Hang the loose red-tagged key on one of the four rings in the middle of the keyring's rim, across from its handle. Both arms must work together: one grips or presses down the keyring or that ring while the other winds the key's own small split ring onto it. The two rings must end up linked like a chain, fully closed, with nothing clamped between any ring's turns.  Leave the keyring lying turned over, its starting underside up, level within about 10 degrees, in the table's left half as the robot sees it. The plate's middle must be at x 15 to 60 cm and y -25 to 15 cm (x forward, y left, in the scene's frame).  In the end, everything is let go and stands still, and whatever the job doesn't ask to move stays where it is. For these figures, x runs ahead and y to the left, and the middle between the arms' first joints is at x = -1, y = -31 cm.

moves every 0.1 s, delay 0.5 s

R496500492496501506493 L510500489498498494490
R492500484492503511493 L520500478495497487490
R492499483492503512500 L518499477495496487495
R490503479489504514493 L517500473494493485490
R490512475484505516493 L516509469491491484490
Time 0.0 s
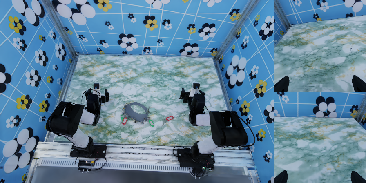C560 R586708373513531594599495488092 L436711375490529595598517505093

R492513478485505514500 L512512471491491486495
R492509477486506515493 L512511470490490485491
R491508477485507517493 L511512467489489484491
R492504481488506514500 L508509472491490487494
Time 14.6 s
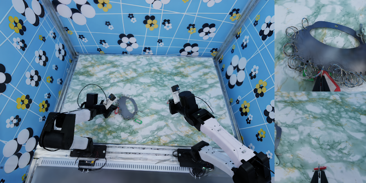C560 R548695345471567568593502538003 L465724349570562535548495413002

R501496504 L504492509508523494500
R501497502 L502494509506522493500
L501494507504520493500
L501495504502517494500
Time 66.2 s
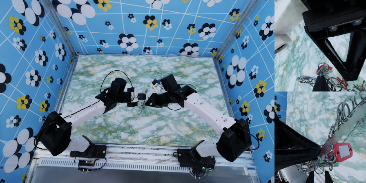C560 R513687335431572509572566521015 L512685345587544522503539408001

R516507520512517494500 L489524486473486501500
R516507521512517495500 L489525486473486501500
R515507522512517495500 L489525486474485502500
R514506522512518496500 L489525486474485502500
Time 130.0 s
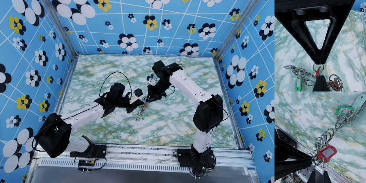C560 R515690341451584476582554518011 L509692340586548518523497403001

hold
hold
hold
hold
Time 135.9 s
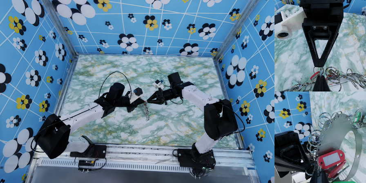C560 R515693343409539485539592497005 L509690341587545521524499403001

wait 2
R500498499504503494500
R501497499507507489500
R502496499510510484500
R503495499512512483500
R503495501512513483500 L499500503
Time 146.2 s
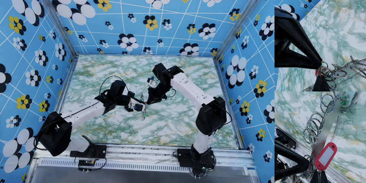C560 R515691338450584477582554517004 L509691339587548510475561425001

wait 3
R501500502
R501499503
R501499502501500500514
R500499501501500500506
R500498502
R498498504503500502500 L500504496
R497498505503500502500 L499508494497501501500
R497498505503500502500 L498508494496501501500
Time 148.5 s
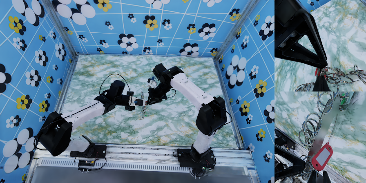C560 R515692339450584480583553518010 L509690340588546513494539408001

R501493502504504501500 L498498503479482495500
R501494501504505501500 L498498504479482495500
R501494501505505501500 L498498503479482495500
R501494501505504501500 L498498503479481495500
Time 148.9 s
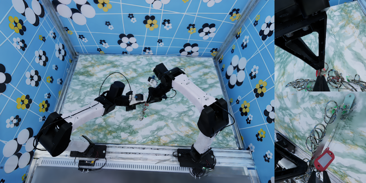C560 R515691340449584484583554518010 L510690340588545515509517402001

R500494502505504501500 L497498503479481494500
R499495502505504502500 L497498503480481494500
R499496501505504502500 L497499503480481494500
R498496501505504502500 L497498504480481495500
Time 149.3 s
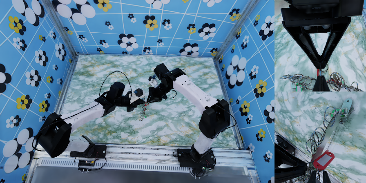C560 R515691341448585488583553517010 L510690340587546518524494403001

R497494501505504502500 L497498504480482495500
R497494500504503501500 L497497504486486496500
R498494500503502501500 L497497503492490498500
R499494499 L498497502497493499500
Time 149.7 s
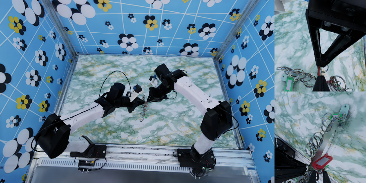C560 R516692342447585492583553517010 L509691340586547521536475410001

R499494498 L498497502500495500500
R499494498 L498497502501496500500
R499495498 L498497502502497501500
R499497499 L498498501502497501500
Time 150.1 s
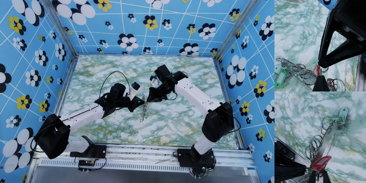C560 R515692343447585495583553517010 L509691341585547524545458421001

L498500501
L498502500
L499503500
L499502500
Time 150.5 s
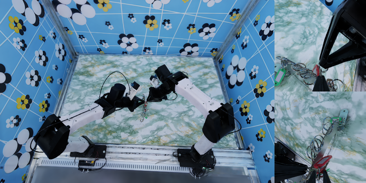C560 R515690342446584497583553517010 L509690341584547525547457423001

hold
hold
hold
R500500499503505501500
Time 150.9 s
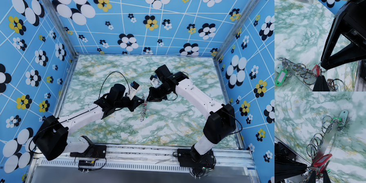C560 R515690342446584497583553517010 L509690341584547528549459423001

R500500499505510502500
R500498499508514503500
R498494504510517504500
R497494508511518504500
R496495510511519504500
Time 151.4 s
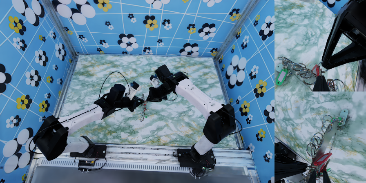C560 R515691342446584498583553516010 L509690341583548528549459423001

R496496512508515504495
R497495513506510503495
R497494513504507502500
R498495510503504502500
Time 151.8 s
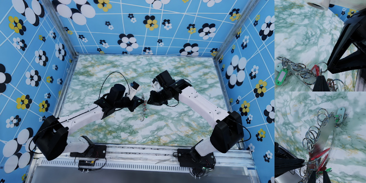C560 R515691339446583512584554508010 L509690341583548528549459423001

R498496507502502501500
R498496506502502501500
R498497505
R499497504
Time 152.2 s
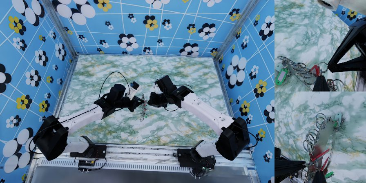C560 R515691340446582521584554503000 L509690341583548528549459424001

R499497503
R499498502
R499498501
R499498501
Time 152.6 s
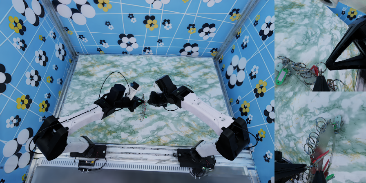C560 R515691341446581523584555501000 L509690341583548528549458424001

R499498501
R499498501
R499498501
hold
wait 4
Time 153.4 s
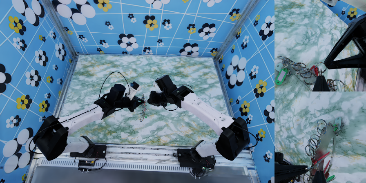C560 R515690341446581524583555502000 L509690341583548528549458424001

hold
R500501500500499500510
R500501500500499500510
R500501500500499500506
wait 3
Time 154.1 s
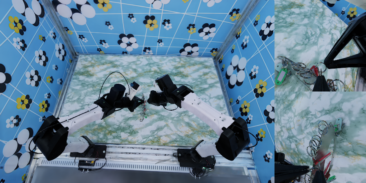C560 R515690342446581524583555502004 L509690341583548527549458423001

R500502500496497502500
R499502500491494503500
R498503500487492505500
R499503498485491505500
R500503493483489505500
R499502490482489505500
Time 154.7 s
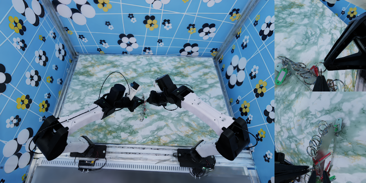C560 R514690341445581523583556503009 L509690341583548527549458423001

R500502488486491504500
R502502486490494503500
R503501486493496502500
R503500489495498501500
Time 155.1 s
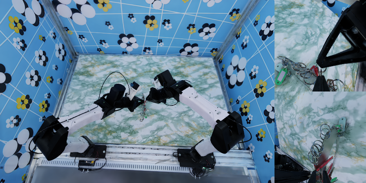C560 R513691345440580511580560502009 L509690341583548527549458423001

R502501490495498500500
R502501491496499500500
R502501493497499500500
R502501496
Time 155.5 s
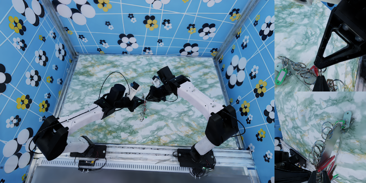C560 R513691344437578501578563502009 L509690341583548527549458423001

R502501497
R501501498
R501501499
hold
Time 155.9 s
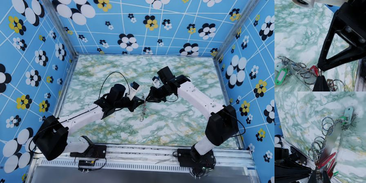C560 R513691343437577498577563501009 L509690341583548527549458423001

R502501500
R503502500
R503502500500500500495
R502501500500500500495
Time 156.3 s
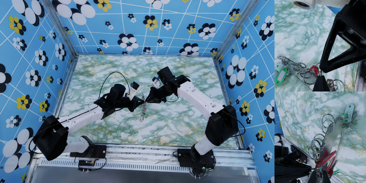C560 R513691342437577497577563501009 L509690341583548527549458423001

R501499500500500500495
hold
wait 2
R501499500500500500506
hold
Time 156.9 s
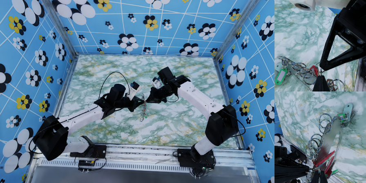C560 R514691342437577496577563500002 L509690341583548527549458423001

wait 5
R501499499502497498500 L500500500501501500500
R502498498504494496500 L500500500503502500500
R503496498505492494500 L501500500504503501500
R503496498506491492500 L501501500505504501500
R503498498506490491500 L499503499505503502500
R503502497505489490500 L498507498504503504500
R502505496500489491500 L497510497507506506500
R502506495495490492500 L496512497511508507500
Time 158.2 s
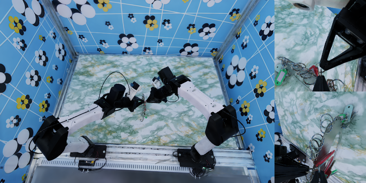C560 R514690342438578496578563505002 L509689341584546527547459422001

R502507494492491493500 L496512497514510508500
R502506493490492494500 L496511497516512508500
R501507491491493495500 L497511497516513508500
R501507490491494496500 L497512497516513508500
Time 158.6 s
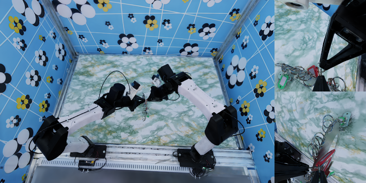C560 R515688342443582496581557515002 L510687341586544526544464417001

R502508490492495497500 L497512497516513508500
R501507491492496497500 L497511498516512508500
R500507491492497497500 L496511499517512508500
R500507492492497497500 L496511500517511508500
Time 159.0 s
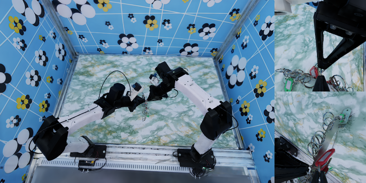C560 R515688342447584488582554519002 L510687341587543525535482408001

R500508491491497497500 L496511500516511508500
R500508491491497497500 L496510500516511508500
R500508491492497497500 L496510500511508506500
R500507492493498497500 L496509501506505505500
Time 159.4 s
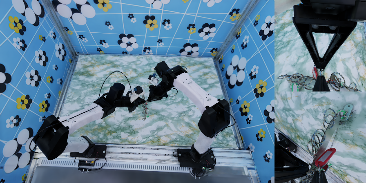C560 R515688341448584484582554520002 L511687340588542521524499403001

R500506493494499497500 L496508502502502504500
R500506493494499498500 L496509502500501503500
R500507493494499498500 L496509503499500503500
R500506494495499498500 L496509503499499503500
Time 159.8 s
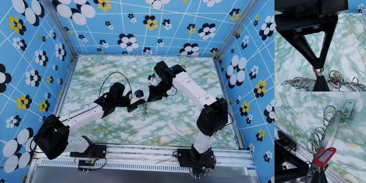C560 R515688341449584481582554520002 L511688339589542519514514402001

R500504495496499498500 L496507503
R501501496497500499500 L496504503
R502500497 L497502504
R502500497 L497502504
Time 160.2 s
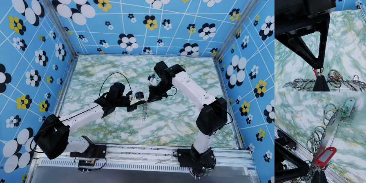C560 R515689340450584479582554519002 L511689339589543517511517402001

R501500497 L497502503
R501500497 L498502503
R502500498 L498502503
R502500498 L498502502
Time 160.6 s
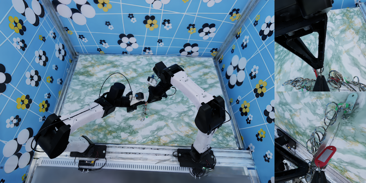C560 R515690340450583477582554518002 L510689339588544516510517402001

R502500498 L498502502
R501501497 L498502502
R501500498 L498502502
R501501498 L498502502
R502500498 L498501502
R501501498 L498502502
R501501498 L498502502
R501500498 L498501502
R502500498 L499501502
R501501498 L499501502
R501501498 L499501502
R501500498 L499501502
R502500499 L499501502
L499501502
L499501502
R501500498 L499500502501500500500
R501501497 L499500502502500501500
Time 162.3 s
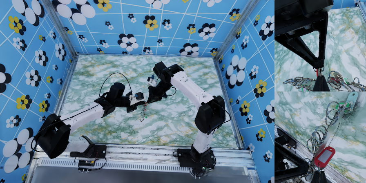C560 R515690339450583476582555518002 L510690339588544516510516402001

R501501496501500499500 L499500502503501501500
R502501496 L499500502504502501500
R502500496 L500499503506502501500
R503499496503501499500 L500498503507503500500
R503499495503501498500 L500497504511505501500
R502500495503501498500 L501497503514507502500
R502501494503500498500 L501497503516509502500
R501502494503500498500 L501497503517510503500
R502500494503500497500 L501495504514509501500
